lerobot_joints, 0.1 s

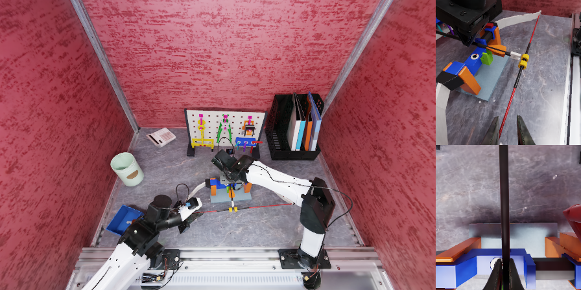R joints 51 108 91 -54 16 43, 311 -4 132, 42 5 -90, 9 -100 -2, 7. L joints -31 25 21 -28 29 19, 143 126 149, 39 -79 -48, -91 -42 -4, 21. Camera -111 64 879, 63 -2 -77, -1 -100 2
{"right_j1.pos": 50.6, "right_j2.pos": 107.9, "right_j3.pos": 91.0, "right_j4.pos": -53.9, "right_j5.pos": 16.4, "right_j6.pos": 42.7, "right_grip.pos": 7, "left_j1.pos": -30.9, "left_j2.pos": 24.7, "left_j3.pos": 20.5, "left_j4.pos": -28.5, "left_j5.pos": 28.6, "left_j6.pos": 19.4, "left_grip.pos": 22}

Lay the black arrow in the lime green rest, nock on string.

{"right_j1.pos": 50.5, "right_j2.pos": 109.8, "right_j3.pos": 91.1, "right_j4.pos": -53.7, "right_j5.pos": 15.7, "right_j6.pos": 42.3, "right_grip.pos": 0, "left_j1.pos": -30.9, "left_j2.pos": 24.7, "left_j3.pos": 20.5, "left_j4.pos": -28.5, "left_j5.pos": 28.6, "left_j6.pos": 19.4, "left_grip.pos": 21}
